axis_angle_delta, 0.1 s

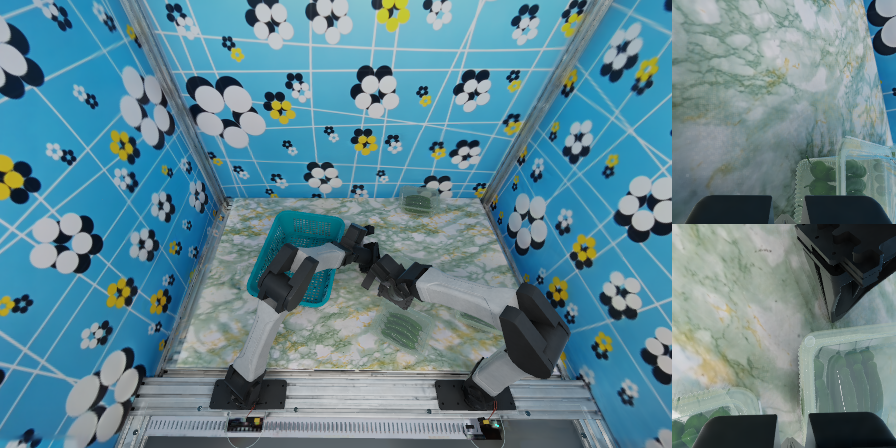R 250 -151 55, 38 -4 -92, 78 -53 35, 0. L 365 -102 15, 14 -80 -58, -31 -59 74, 0. Camera -123 60 875, 64 1 -77, 0 -100 -1

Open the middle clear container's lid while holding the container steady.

right position: 0.6 -0.3 -0.3; rotation: -0.54 -0.79 0.28 4.8
left position: 0.5 -1.7 1.1; rotation: -0.50 -0.82 -0.27 3.3
